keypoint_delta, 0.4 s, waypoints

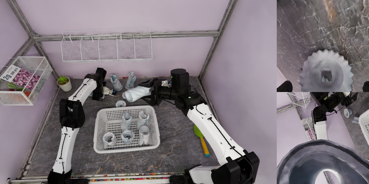R 11 518 438, -88 30 36, 14 90 -40, 58. L -281 822 671, -17 92 34, -13 32 -94, 88. Camera 876, -1 77 64, 100 1 0

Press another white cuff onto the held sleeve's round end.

R500500500506537484494463516 L500517505502501495501499504
